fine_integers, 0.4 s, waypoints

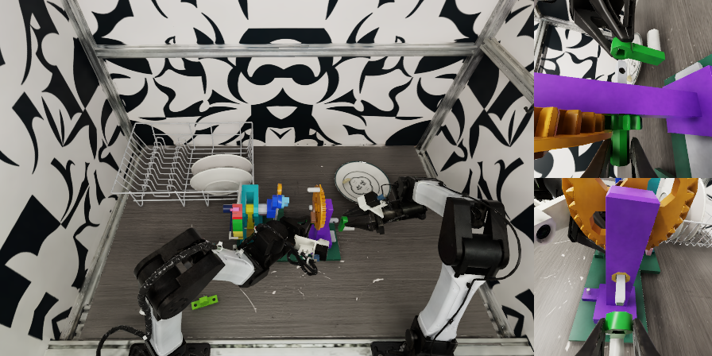R 333 -178 126, 1 93 -36, 99 3 10, 24. L 327 -58 123, 69 -69 -24, -34 -1 -94, 16. Camera -125 73 887, 63 -2 -78, -1 -100 1
33295,-17790,12616,-14163,-15691,-10826,2357,32653,-5793,12331,-11063,19542,-16922,1579

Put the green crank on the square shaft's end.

33398,-16871,12759,-14138,-15807,-10906,932,32667,-5811,12310,-11061,19564,-16895,204
